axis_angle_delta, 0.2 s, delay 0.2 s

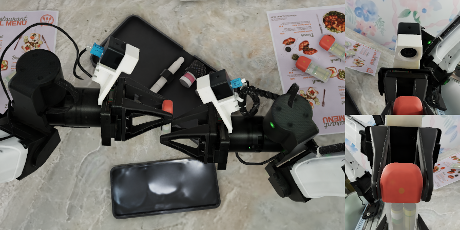R 233 -2 174, 1 100 1, 89 0 -46, 25. L 254 7 215, -3 -100 -6, -87 0 49, 29. Camera 3 -4 850, 36 0 -93, 0 -100 0

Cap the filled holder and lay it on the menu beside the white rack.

right position: 0.2 0.1 0.7; rotation: 0.53 -0.75 -0.39 2.0; gripper: 0.0
left position: -0.5 0.0 -0.7; rotation: -0.99 -0.10 0.05 3.0; gripper: 0.0
